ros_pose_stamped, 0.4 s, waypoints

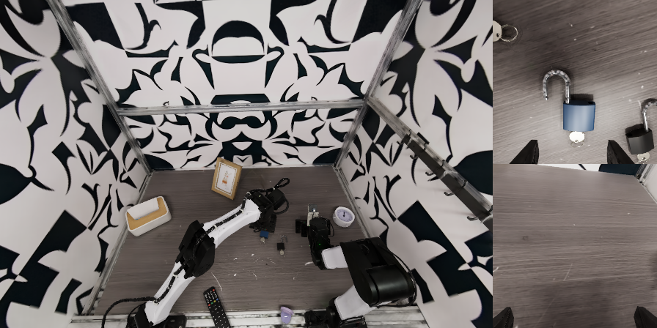R 370 -306 59, 86 -17 -48, -11 -98 14, 95. L 331 -86 72, 15 -7 -99, -27 -96 3, 57. Camera -62 -17 877, 70 0 -72, -2 -100 -2
right_pose: {position: {x: 0.3697, y: -0.3060, z: 0.0586}, orientation: {x: 0.859, y: -0.012, z: 0.504, w: 0.090}}
right_gripper: {position: 0.0952}
left_pose: {position: {x: 0.3315, y: -0.0859, z: 0.0716}, orientation: {x: 0.987, y: -0.136, z: 0.078, w: 0.024}}
left_gripper: {position: 0.0568}

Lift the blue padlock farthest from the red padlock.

left_pose: {position: {x: 0.3256, y: -0.0883, z: 0.0604}, orientation: {x: 0.989, y: -0.142, z: 0.042, w: 0.003}}
left_gripper: {position: 0.0567}
